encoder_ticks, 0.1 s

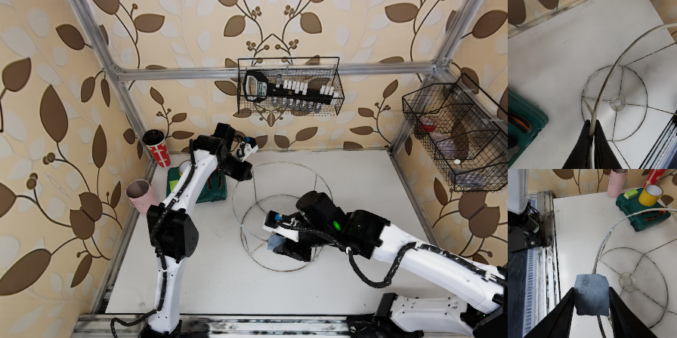R joints 48 69 61 -39 -14 -17, 191 -26 226, 25 66 -71, 95 -32 3, 43. L joints -23 133 137 -71 23 14, 462 39 191, 18 -51 -84, -70 -67 25, 4. Camera -107 42 879, 66 -3 -75, -9 -100 -4
2596,2833,2745,1599,1883,1853,43,1785,3558,3604,1237,2315,2213,4

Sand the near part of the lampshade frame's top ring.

2663,2906,2780,1689,2030,2011,0,1782,3550,3604,1219,2318,2214,0
